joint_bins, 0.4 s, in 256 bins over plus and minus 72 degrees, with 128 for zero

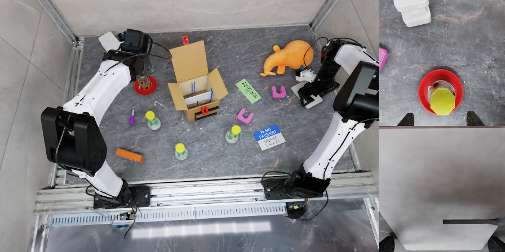R joints -20 131 98 -68 11 -45, 353 -471 16, -24 -11 -96, 42 -91 0, 94. L joints -16 104 82 -39 -18 -32, 449 232 150, 53 17 -83, 35 -94 3, 49. Camera -21 53 804, 34 0 -94, -5 -100 -2

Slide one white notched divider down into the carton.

128 128 128 128 128 128 255 128 128 128 128 128 128 135
